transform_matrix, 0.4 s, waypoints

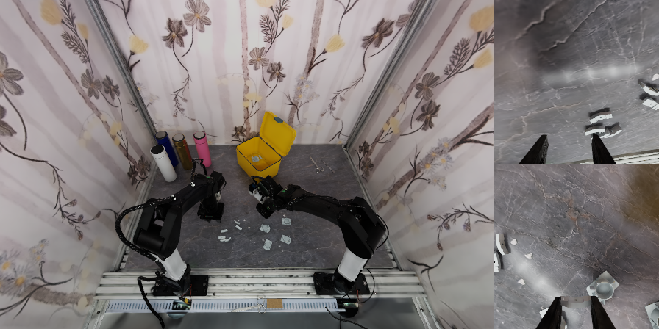R 288 -14 69, 25 30 -92, 72 -69 -2, 28. L 241 197 56, -15 -7 -99, -10 -99 8, 41. Camera -131 62 897, 63 -1 -77, -1 -100 1
right matrix: 0.641 0.724 0.254 0.288 0.660 -0.689 0.298 -0.014 0.391 -0.023 -0.920 0.069; gripper: 0.028
left matrix: 0.984 -0.097 -0.148 0.241 -0.108 -0.992 -0.067 0.197 -0.140 0.082 -0.987 0.056; gripper: 0.041

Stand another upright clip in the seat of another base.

right matrix: 0.901 0.072 0.428 0.299 0.060 -0.997 0.040 -0.125 0.430 -0.010 -0.903 0.071; gripper: 0.023
left matrix: 0.916 0.228 -0.331 0.218 0.214 -0.974 -0.079 0.157 -0.340 0.001 -0.940 0.039; gripper: 0.042
